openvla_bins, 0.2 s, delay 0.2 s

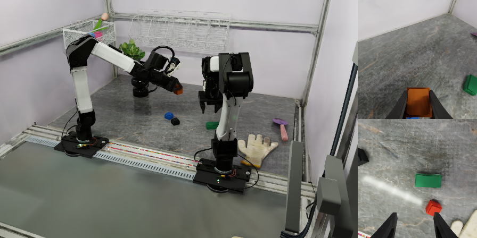R 133 -37 1330, -3 71 71, 99 -5 9, 52. L -6 -156 1438, 66 19 72, 63 38 -68, 30. Camera 735, 0 -87 -49

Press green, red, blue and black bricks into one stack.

109 128 137 125 117 121 142 111 115 127 127 122 126 38
